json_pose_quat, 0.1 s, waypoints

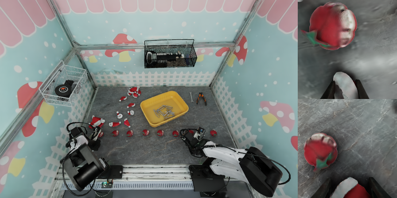R 188 -274 14, 52 -30 -80, -50 -86 0, 56. L 165 405 18, 26 -4 -97, -17 -99 0, 28. Camera -121 42 884, 63 0 -78, -1 -100 0
{"right": {"position": [0.188, -0.274, 0.014], "rotation": [0.081, 0.916, -0.249, 0.304], "gripper": 0.056}, "left": {"position": [0.165, 0.405, 0.018], "rotation": [0.011, 0.988, -0.084, 0.131], "gripper": 0.028}}

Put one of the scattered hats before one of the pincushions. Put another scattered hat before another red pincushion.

{"right": {"position": [0.187, -0.274, 0.014], "rotation": [0.081, 0.915, -0.250, 0.307], "gripper": 0.061}, "left": {"position": [0.164, 0.405, 0.018], "rotation": [0.010, 0.988, -0.082, 0.130], "gripper": 0.033}}
